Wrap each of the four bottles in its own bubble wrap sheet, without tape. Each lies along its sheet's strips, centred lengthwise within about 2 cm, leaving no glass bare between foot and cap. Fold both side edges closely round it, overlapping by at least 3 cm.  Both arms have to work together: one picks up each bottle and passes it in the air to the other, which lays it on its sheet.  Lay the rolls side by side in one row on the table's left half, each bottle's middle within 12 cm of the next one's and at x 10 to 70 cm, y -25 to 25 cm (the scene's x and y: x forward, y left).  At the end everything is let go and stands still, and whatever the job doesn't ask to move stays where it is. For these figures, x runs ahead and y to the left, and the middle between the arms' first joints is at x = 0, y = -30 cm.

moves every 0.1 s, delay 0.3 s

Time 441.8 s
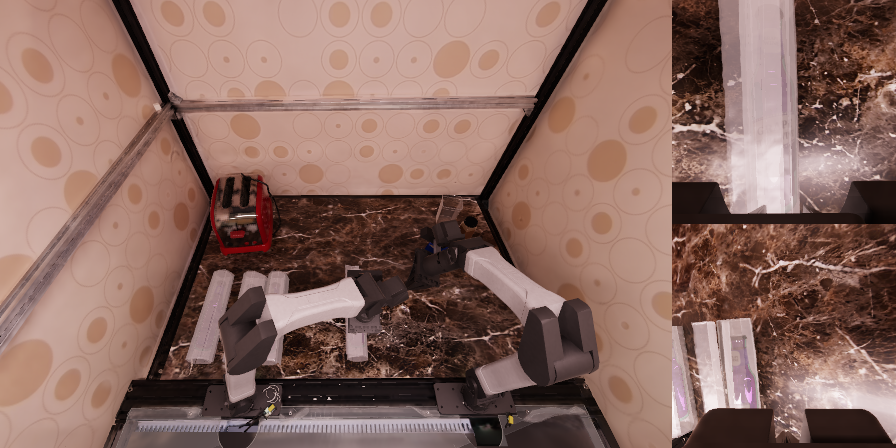C550 R554692344450584521585553493000 L521701315502597526600499497031

R531493508506498488500 L511508502501498507500
R520498506504498492500 L512507503501498508500
R514502503502499494500 L517507504502498505500
R512502503502500495500 L519507504502498503500
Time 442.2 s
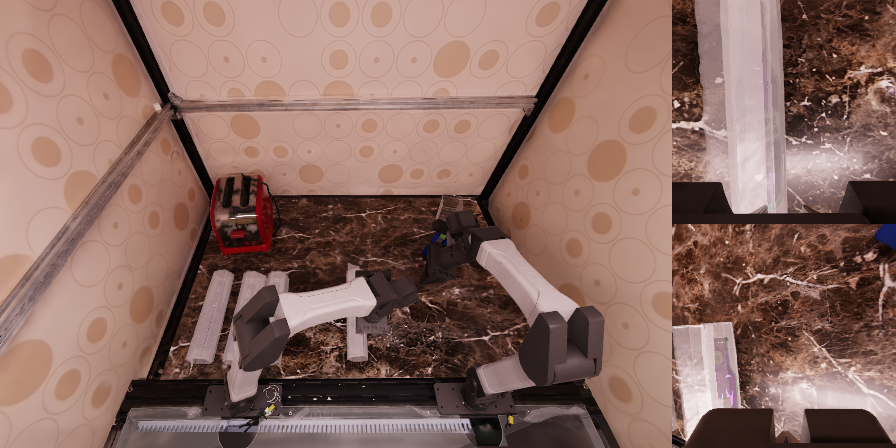C550 R564686346459589522590543495000 L526702314498597524600503496030

R512502503502500495500 L516503504501498499494
R512502503502500495500 L515500504501498497494
R509502502501500496500 L507492504501498497500
R506501501 L504488503500498498500
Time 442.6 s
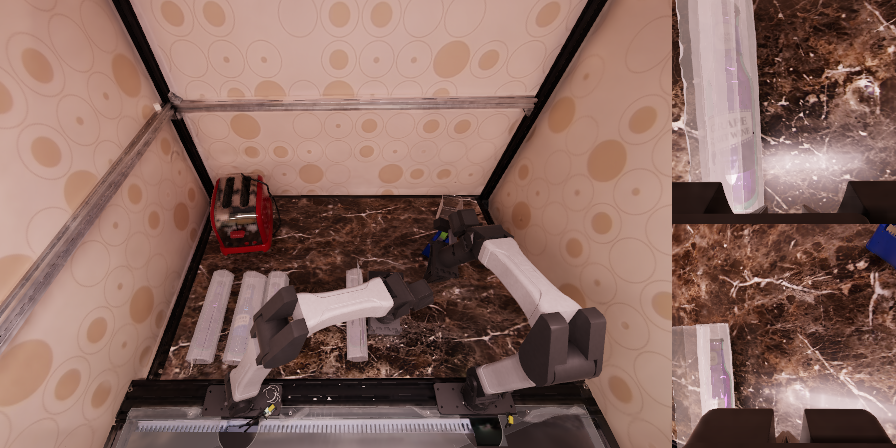C550 R566686346461589523591541497000 L533702314497597524600504496027

R503500501 L500488501500498499500
L497492501
L496492500
L495490500499498500500
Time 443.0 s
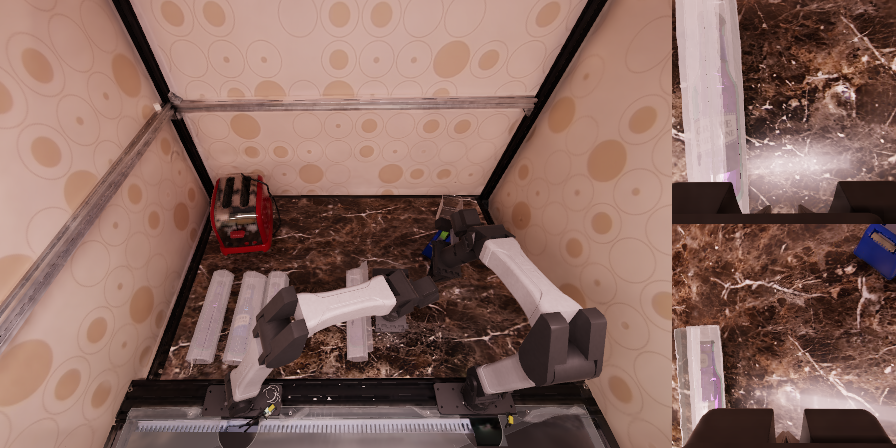C550 R568686347464590524593537497000 L537699315502597526600499497023

L497488501
L496489501
L496487502
L496487502500499499500
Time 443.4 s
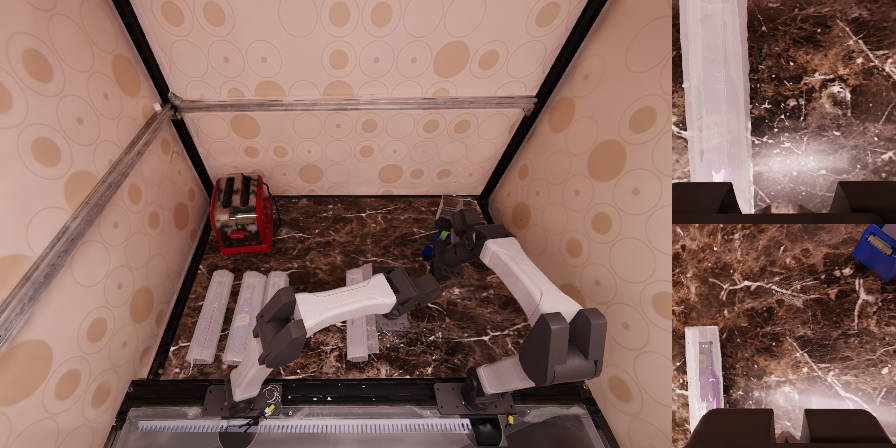C550 R569686347465590524593537498000 L537696315502597525600498497023

L496490502
L495493502
L494493502
L494493502
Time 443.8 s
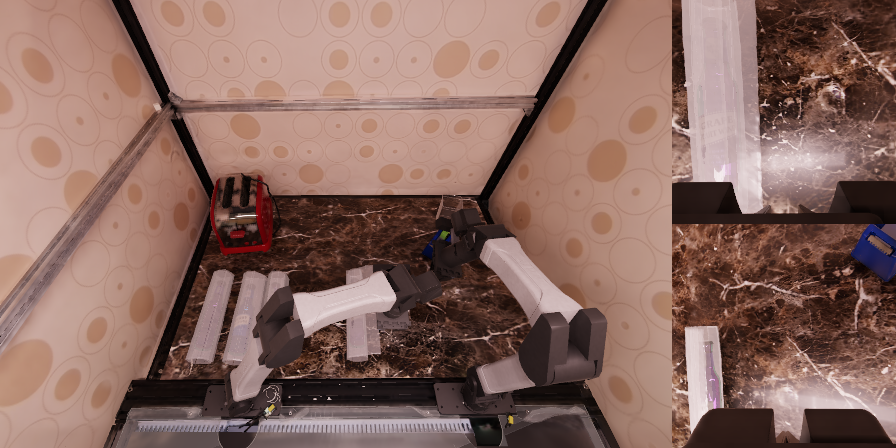C550 R569686347465590524593537498000 L538694315503597525600497497023

L494494502
L494494502
L495494503
L497494503
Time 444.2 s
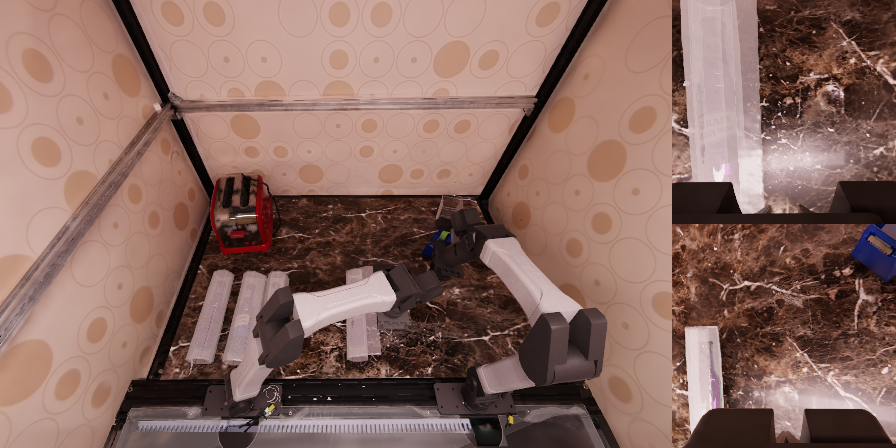C550 R569686347465590524593537498000 L538694315503597524600497497023

L497495502
L499497501
L499499501
hold
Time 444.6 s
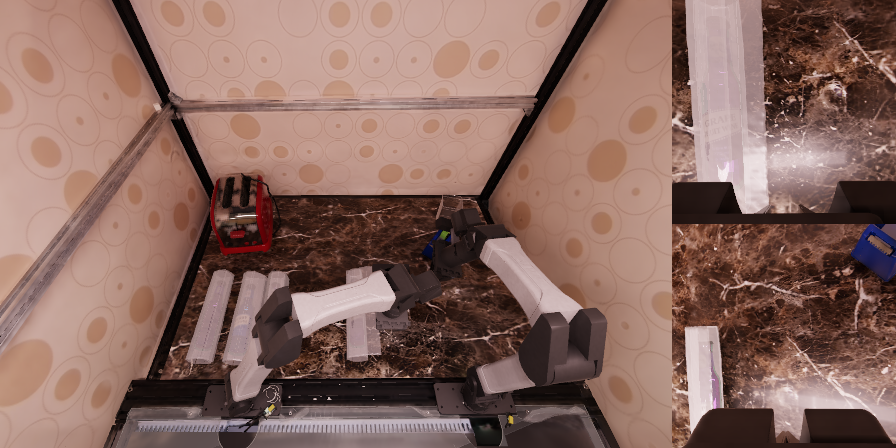C550 R569686347465590524593537498000 L537693314503597524600498497023

L499501501
L499501501
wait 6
L490502513500499501490
L480502524500499502490
L477503525
L474505525500502504495
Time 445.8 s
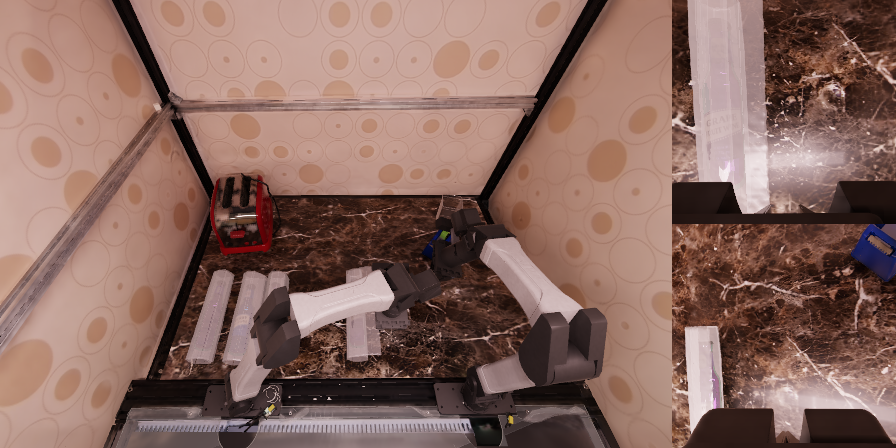C550 R569686347465590524593537498000 L537692315504597525600497497020

L474507525500504505492
L478508519500505504500
L481515517500504504496
L485521512499504503500
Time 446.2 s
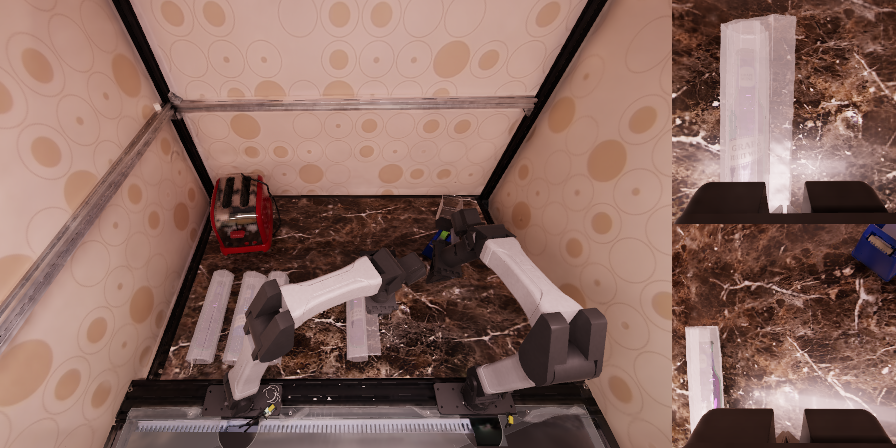C550 R569686347465590524593537498000 L530691324501597525600498502003

L492530506499504503500
L497536501499504503500
L502534496498503503500
L505532494498503504500
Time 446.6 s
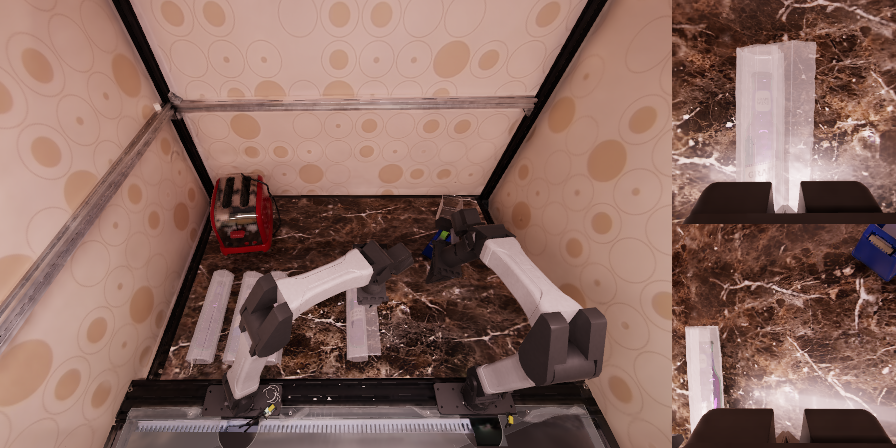C550 R569686347465590524593537498000 L525694331500597526600499501000

L506532494498502504500
L506537494497502505500
L503540492496502507500
L501540491496502507500
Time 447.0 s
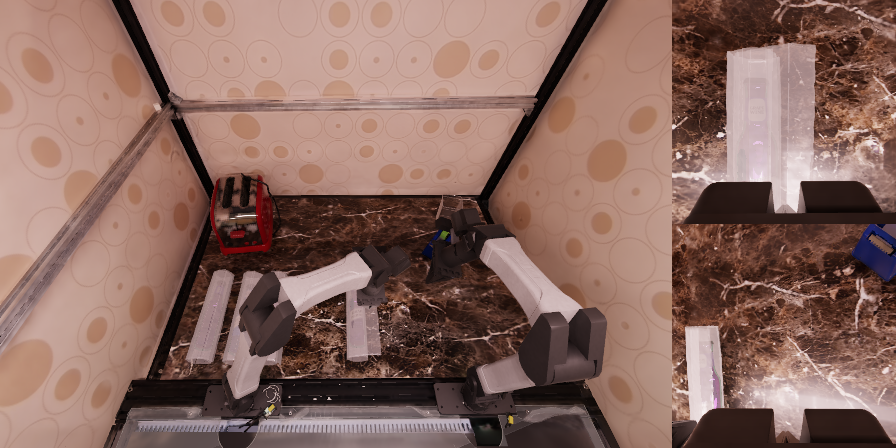C550 R569686347465590524593537498000 L527699333503596528600497500000

L497538490496502506500
L495537490497502506500
L494532490497502506500
L495527491497502506500
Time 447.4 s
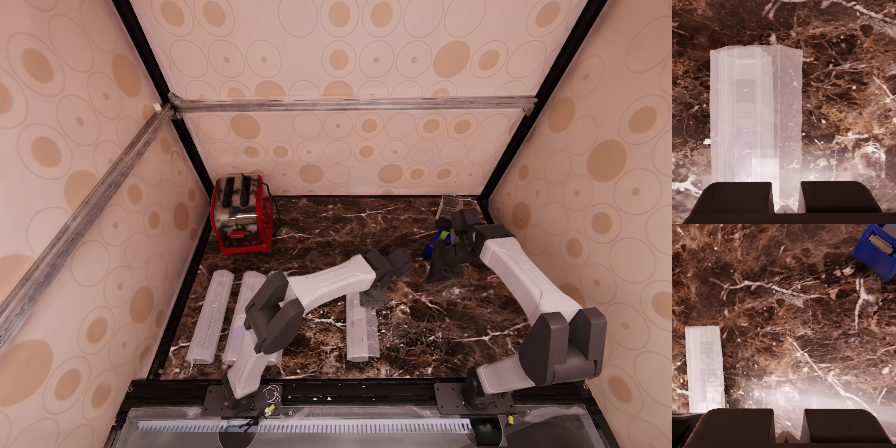C550 R569686347465590524593537498000 L529704333503596527600497500000

L497523491497502505500
L497522492497502505500
L504518492497502505500
L511514492497502505500
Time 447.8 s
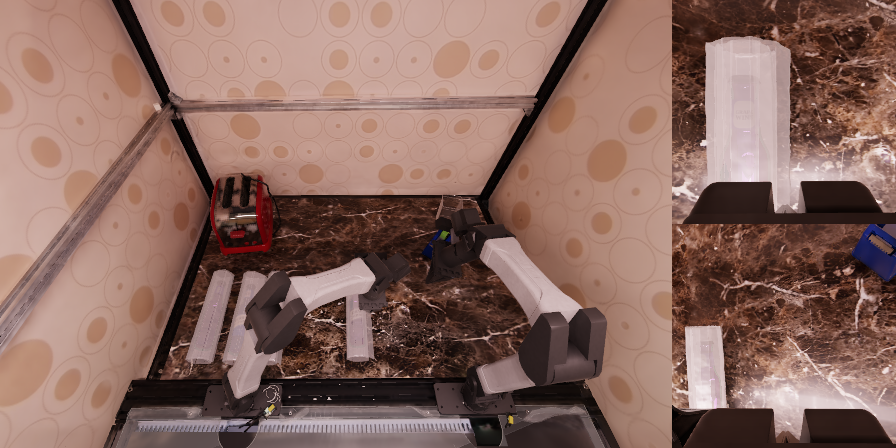C550 R569686347465590524593537498000 L528707333502596527600498500000

L512496493498502504514
L513475497500501501509
L508467501501500499517
L504472502502500498506
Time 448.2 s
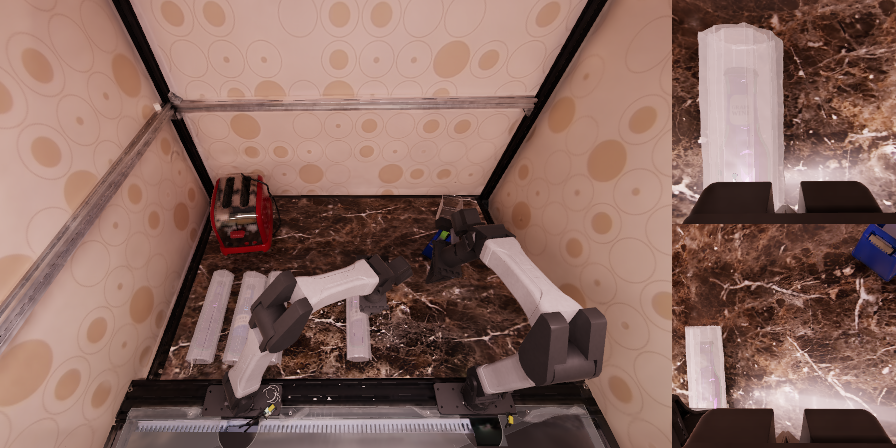C550 R569686347465590524593537498000 L528709331498597524600502499001

L496483500501500499520
L491487501501500499512
L488486502501500498520
L484486500501501499512
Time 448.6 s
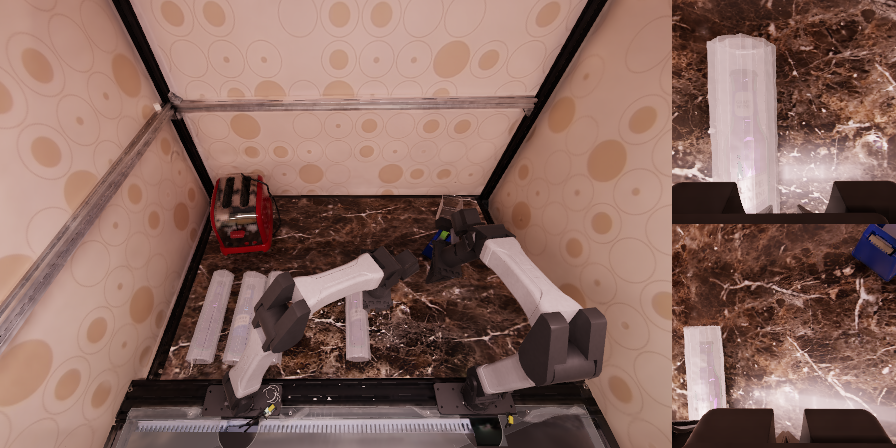C550 R569686347465590524593537498000 L529702331497597524600503498023

L481490500501501499520
L482493500500501500512
L486494500500501500506
L491496500
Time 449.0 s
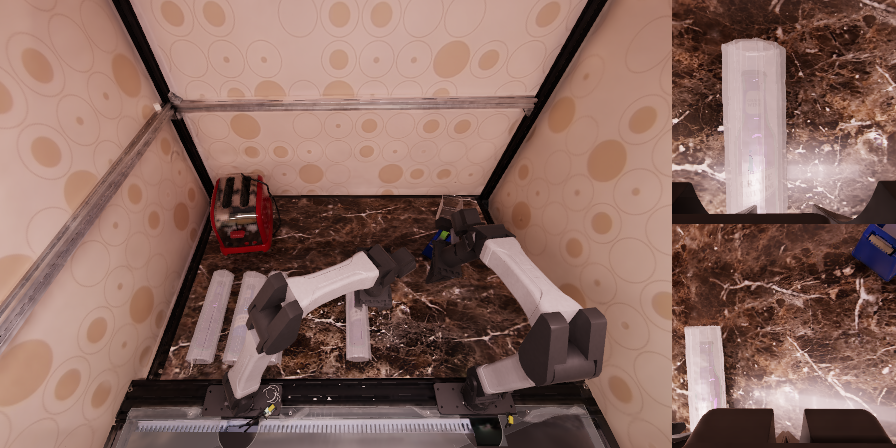C550 R569686347465590524593537498000 L526698331498597524600502499051

L491496499500501500513
L490496499500501500513
L489495500500501499506
L488494500
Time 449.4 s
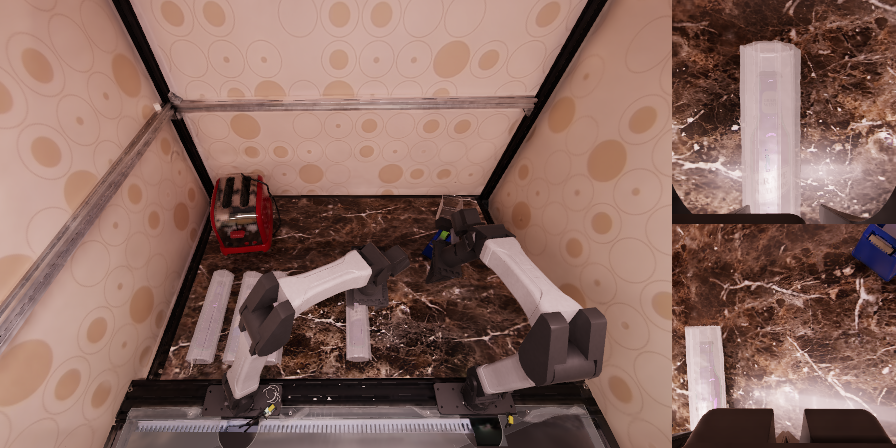C550 R569686347465590524593537498000 L523697331498597524600503499064

L492495500
L496496500
L498498499
L498499499
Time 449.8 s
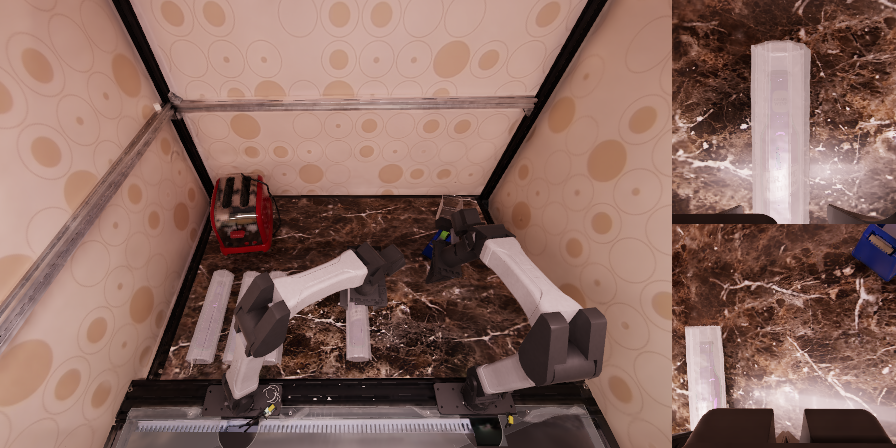C550 R569686347465590524593537498000 L520696331497597524600503499074

L498499499
L498498499
L498498499
L499498499
hold
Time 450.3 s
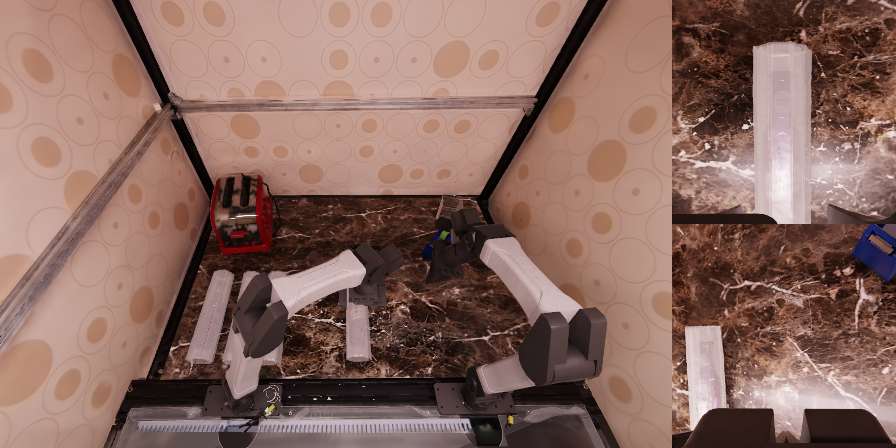C550 R569686347465590524593537498000 L519696331498597524600503499074

hold
hold
hold
hold
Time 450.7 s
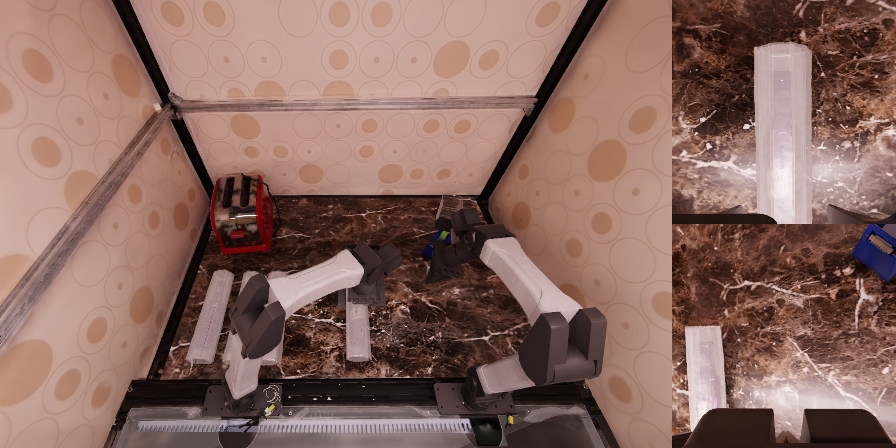C550 R569686347465590524593537498000 L519696331499597525600502498074

L499508502
L498516503
L495521503
L494521502
L496519501
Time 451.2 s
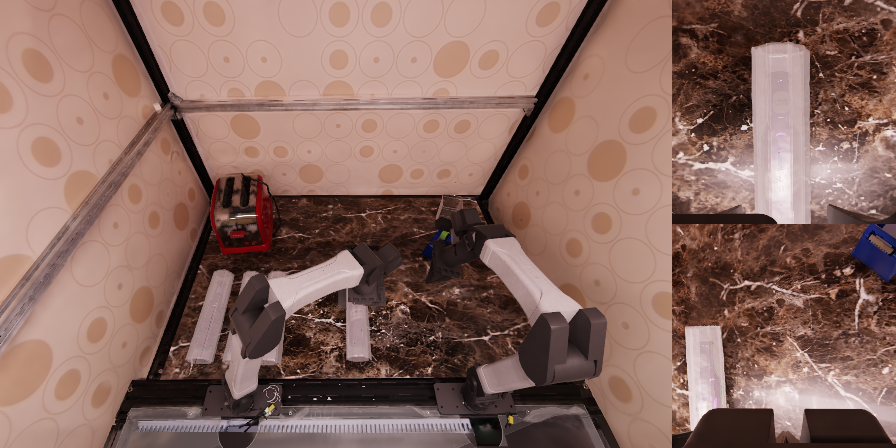C550 R569686347465590524593537498000 L519697331500597525600501498074

L497517500
L498517499
L499517499
L499516499
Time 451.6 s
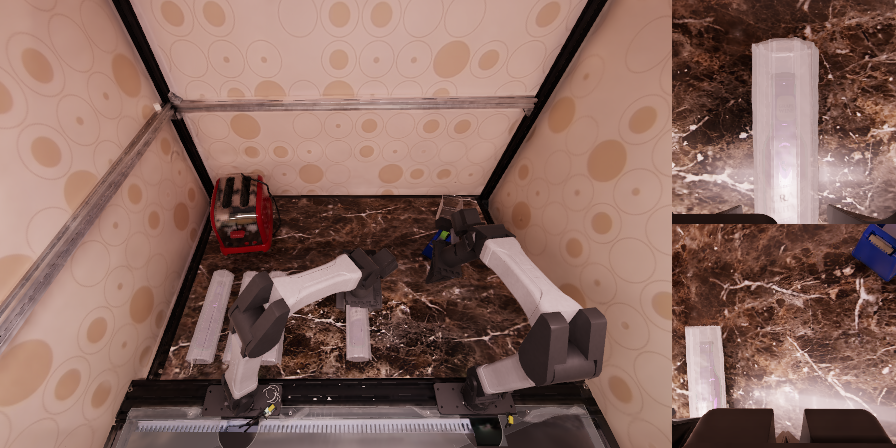C550 R569686347465590524593537498000 L518703332500597525600501498074

L499516499
L498517499
L498518499
L498518498498500503500
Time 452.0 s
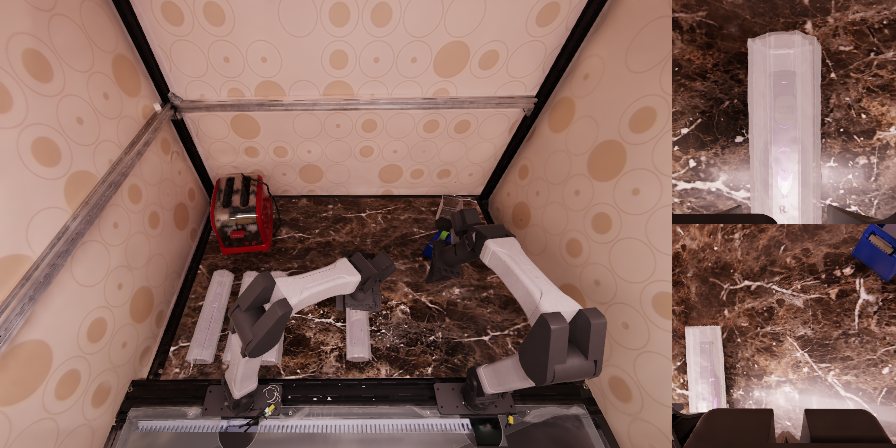C550 R569686347465590524593537498000 L518707332501597525600500498074

L498519498498500503500
L498520498498500503500
L498521498498500504500
L497519498498500504500
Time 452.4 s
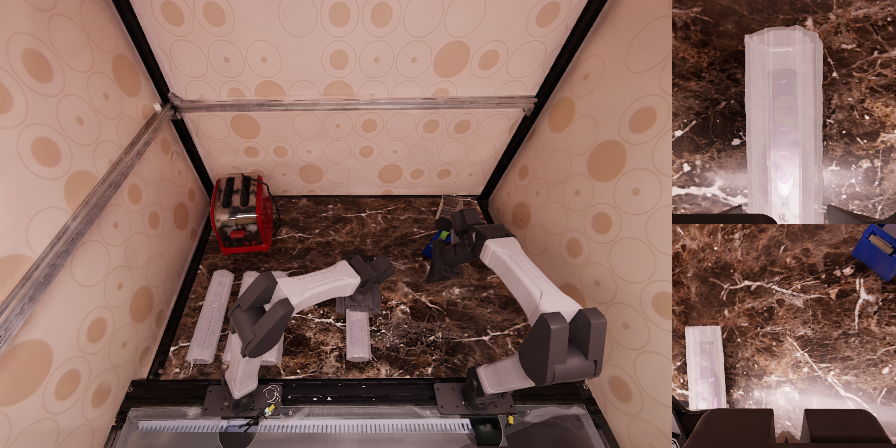C550 R569686347465590524593537498000 L518710332501597526600499498074

L498521498498500504500
L497523497497500504500
L497522497497500505500
L496520497497500505500
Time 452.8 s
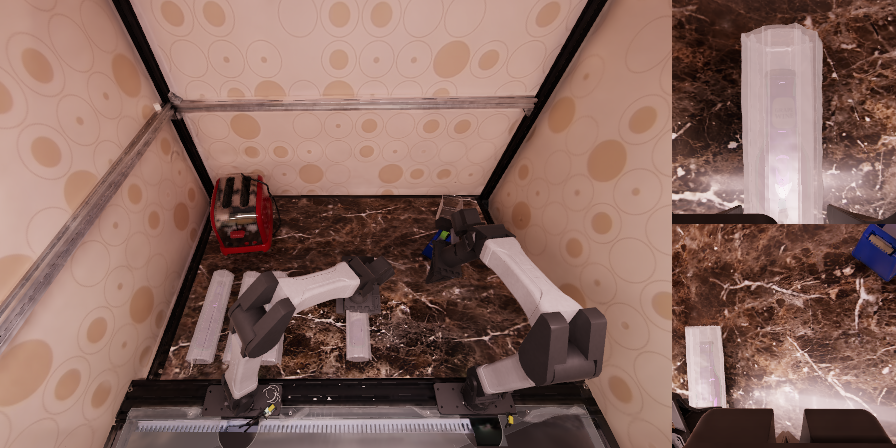C550 R569686347465590524593537498000 L519711332502596527600498498074

L497517497497500504500
L497516497498500504500
L497515497498500504500
L497515497498500504500
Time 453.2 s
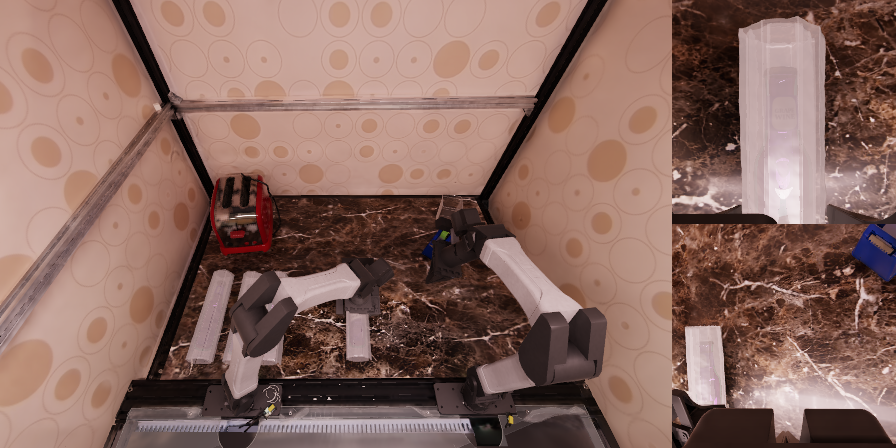C550 R569686347465590524593537498000 L519713332502596527600498498074

L498512498498500504500
L498508499
L500502500
hold
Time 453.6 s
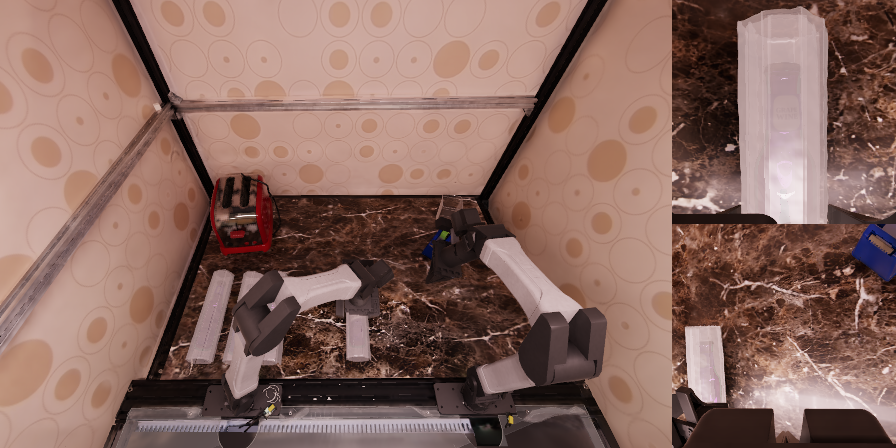C550 R569686347465590524593537498000 L518716332500597525600500498074

hold
L500498501
L500498502
L500498502
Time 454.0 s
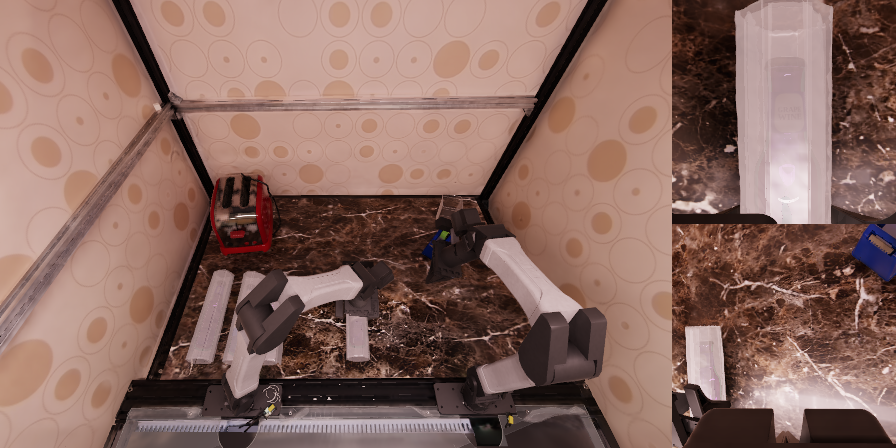C550 R569686347465590524593537498000 L518717332499597524600502498074

L501498502
L502498501
L502498501
L502498502
L502499502
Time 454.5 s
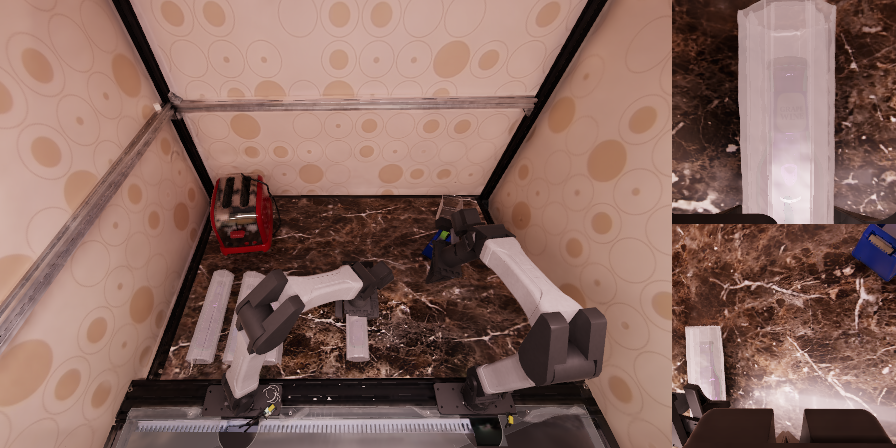C550 R569686347465590524593537498000 L517717331498597524600503498074

L503500502
L504502501
L503502501500500499463
L502502501500500499463
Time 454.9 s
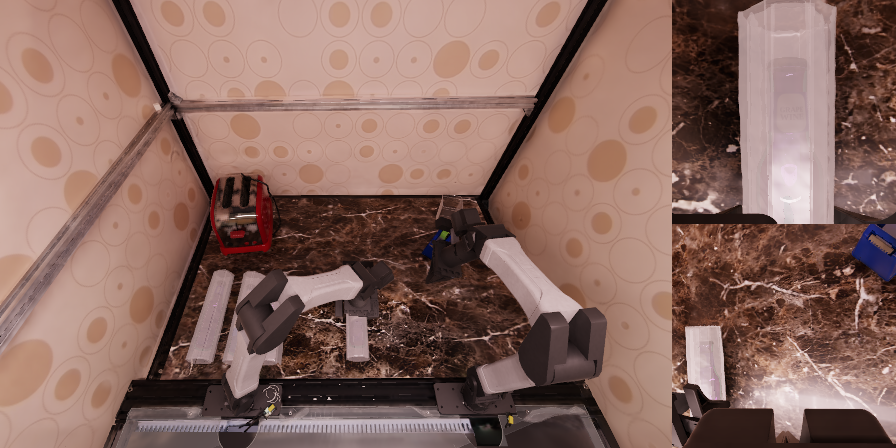C550 R569686347465590524593537498000 L517717332498597524600502498074

L501502500500500500478
L500504499500500500483
L500505499500500500483
L499505499500500500483
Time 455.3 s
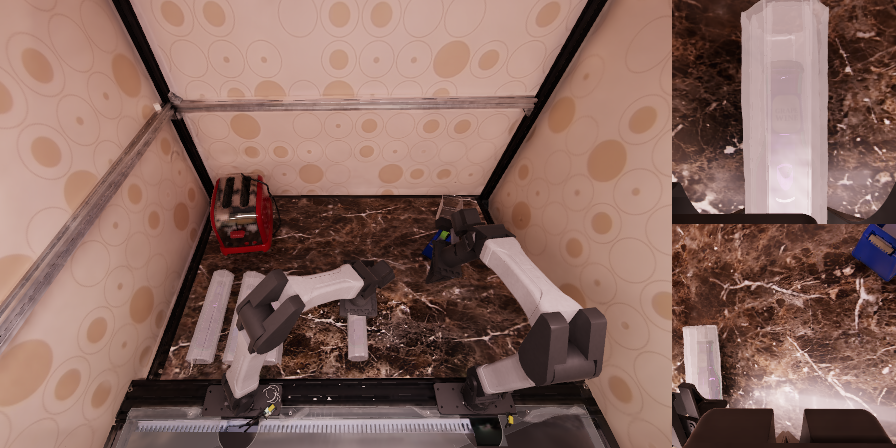C550 R569686347465590524593537498000 L518717332498597525600502498055

L499505499
L499505499
L499505499
L498505499
L498505499
L498505499
L498505498
L496499498
L493494499
L492488499
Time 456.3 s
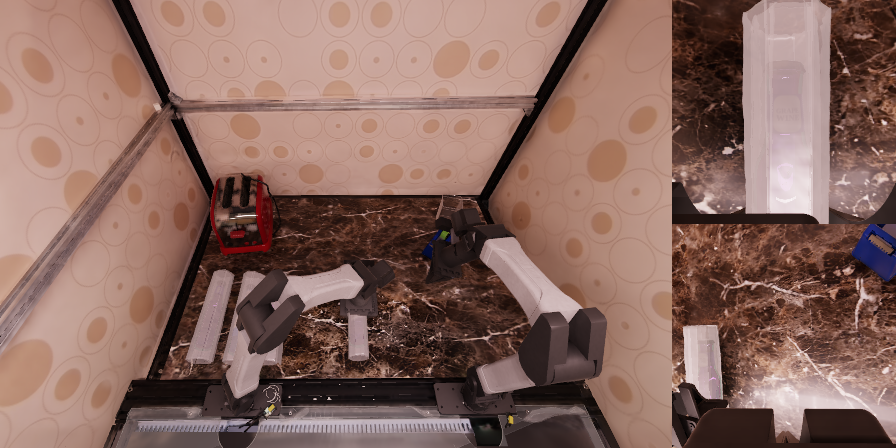C550 R569686347465590524593537498000 L518716332499597525600501498054

L491483498
L492483497
L494484499
L497484500
L497484500
L497484500
L498484500
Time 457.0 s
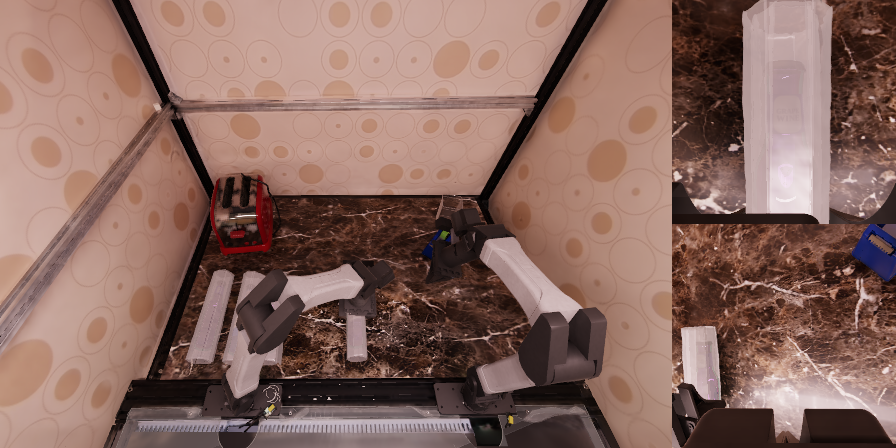C550 R569686347465590524593537498000 L517716332497597524600503498054

L499484501
L501485501501500497490
L504487502502500496490
L505490502502500496490
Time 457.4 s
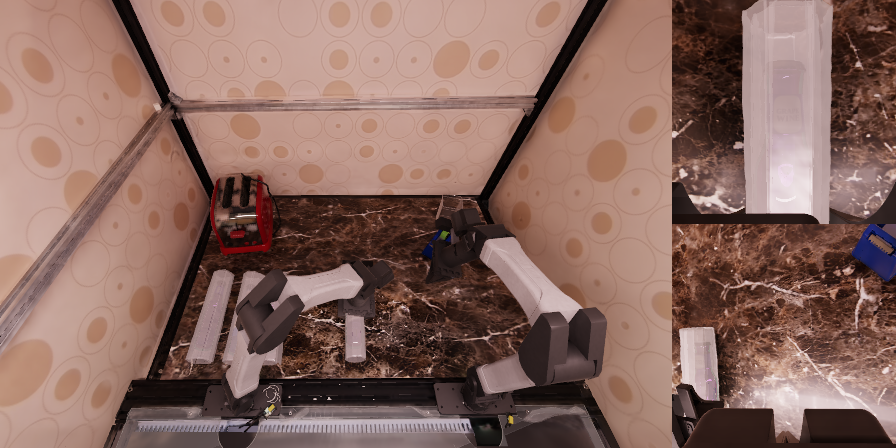C550 R569686347465590524593537498000 L516716331495597523600505498054

L504495501
L503499500
L502500500
L502500500
